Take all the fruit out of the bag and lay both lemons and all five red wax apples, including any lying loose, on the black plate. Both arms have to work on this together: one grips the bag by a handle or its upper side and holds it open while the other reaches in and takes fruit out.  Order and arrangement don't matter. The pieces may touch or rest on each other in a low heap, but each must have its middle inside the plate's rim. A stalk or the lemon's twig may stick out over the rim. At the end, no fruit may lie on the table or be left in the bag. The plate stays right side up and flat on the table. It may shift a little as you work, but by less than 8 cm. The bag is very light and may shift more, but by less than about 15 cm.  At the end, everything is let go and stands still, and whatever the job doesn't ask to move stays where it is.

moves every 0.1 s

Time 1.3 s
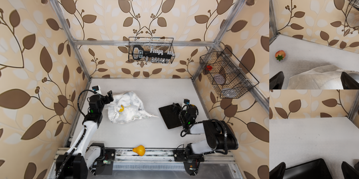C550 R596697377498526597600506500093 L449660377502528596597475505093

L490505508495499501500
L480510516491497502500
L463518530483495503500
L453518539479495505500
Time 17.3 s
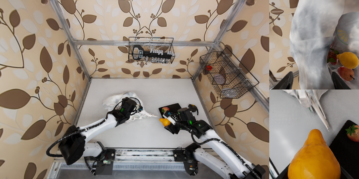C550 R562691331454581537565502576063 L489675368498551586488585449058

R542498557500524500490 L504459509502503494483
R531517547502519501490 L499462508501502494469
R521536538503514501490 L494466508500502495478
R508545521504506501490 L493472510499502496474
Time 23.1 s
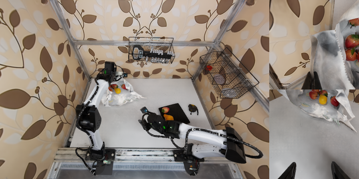C550 R515679336446559559574501567058 L461650420496555583493583445002

hold
L501502499
L501502499
L501502499
L501502499
L501502499
L501502499
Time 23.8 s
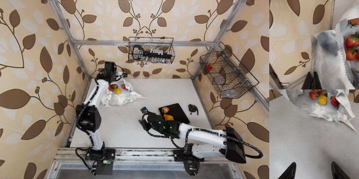C550 R515679336446559559574500567058 L460650420495555583494583445002

L502502499
L502501499
L502501499
L502501499
R493503511499500499494 L502501499
R486505522498500499494 L502501499
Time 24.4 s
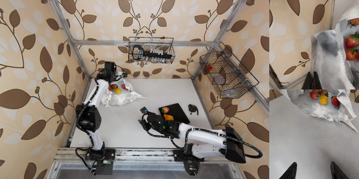C550 R515679336445559559573501568055 L460650420495555583495583445002

R473510541496499497489 L502501499
R465512555496499497492 L502501499
R458513563496497497487 L502501499
R456514564495496497491 L502501499
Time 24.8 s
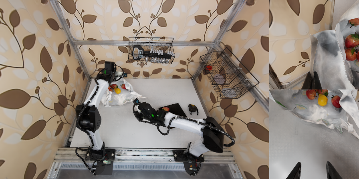C550 R503684355449565556574501567038 L460650420495555583495583445002

R456515564495495496487 L502501499
R457517563494495495492 L502501499
R460526559493495493488 L502501499
R463534556492496492491 L502501499
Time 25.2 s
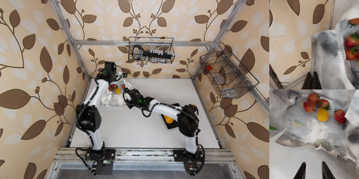C550 R485686378447566554573502569023 L460650420495555583495583445002

R468548547492497492489 L502501499
R472558538493498492494 L502501499
R482557524493498493495 L502501499
R489549516494499494500
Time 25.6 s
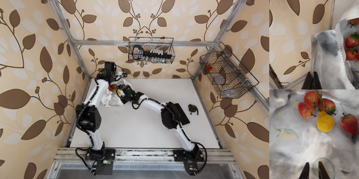C550 R474699392449569551571501570013 L460650420495555583495583445002

R498531507495499495500
R502516503497500497500
R505509500497500497500
R505510500497500498500
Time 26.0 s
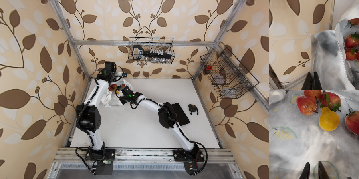C550 R473703393450571550571501571013 L460650420495555583495583445002

R505509500497500498500
R505510500497500498500
R505509500498500498500
R504508501
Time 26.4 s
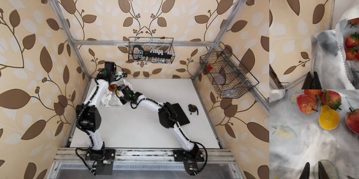C550 R473703393450572549571502571013 L460650420495555583495583445002

R503507501
R501507500
R500505499
R500503499
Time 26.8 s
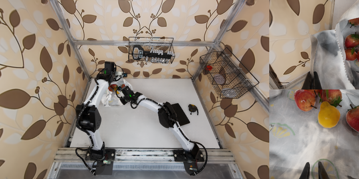C550 R474705393451573548571501571013 L460650420495555583495583444002

hold
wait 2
R495506504
R491513509
R487519513
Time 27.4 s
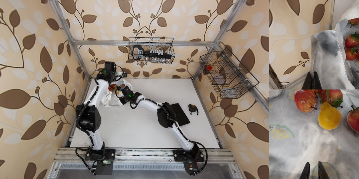C550 R473706394450572548571501571013 L460650420495555583495583445002

R486524514
R493522507
R500518500
R509510490 L500499500
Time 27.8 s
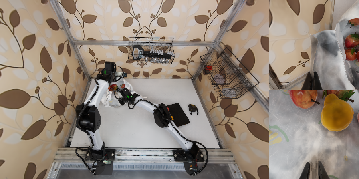C550 R470715397451573548571501571013 L460650420495555583495583444002

R513503485 L500497500
R517496480 L500494500
R518496479 L500492500
R519497478499501499500 L500489501
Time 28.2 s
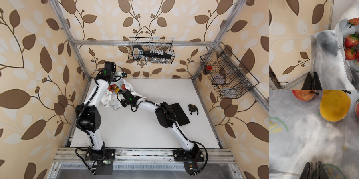C550 R474716393450571549571501571013 L460650420495556583496582444002

R520499474498501498500 L500487502
R520501471497501497500 L500484503
R521503469496501496500 L500481506503501502499
R522505468496501496500 L499480508504501503499
